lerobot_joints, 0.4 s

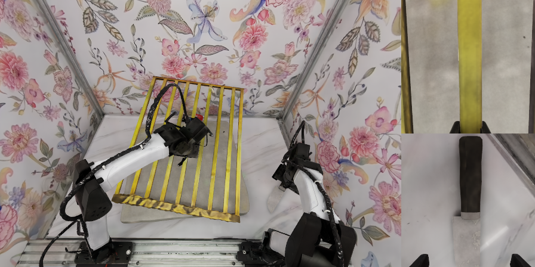R joints -20 71 49 -48 8 19, 240 -413 115, 27 -24 -93, -65 -76 0, 67. L joints -50 108 105 -62 -23 -37, 336 6 215, 56 -3 -83, -13 -99 -5, 17. Camera -126 -41 842, 66 -1 -75, 0 -100 1
{"right_j1.pos": -19.6, "right_j2.pos": 70.9, "right_j3.pos": 49.3, "right_j4.pos": -48.4, "right_j5.pos": 7.6, "right_j6.pos": 19.4, "right_grip.pos": 74, "left_j1.pos": -50.1, "left_j2.pos": 108.2, "left_j3.pos": 104.7, "left_j4.pos": -61.7, "left_j5.pos": -23.3, "left_j6.pos": -36.7, "left_grip.pos": 18}

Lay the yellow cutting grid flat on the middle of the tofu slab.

{"right_j1.pos": -19.6, "right_j2.pos": 70.9, "right_j3.pos": 49.3, "right_j4.pos": -48.4, "right_j5.pos": 7.6, "right_j6.pos": 19.4, "right_grip.pos": 73, "left_j1.pos": -49.1, "left_j2.pos": 116.0, "left_j3.pos": 106.5, "left_j4.pos": -66.0, "left_j5.pos": -17.5, "left_j6.pos": -46.0, "left_grip.pos": 0}
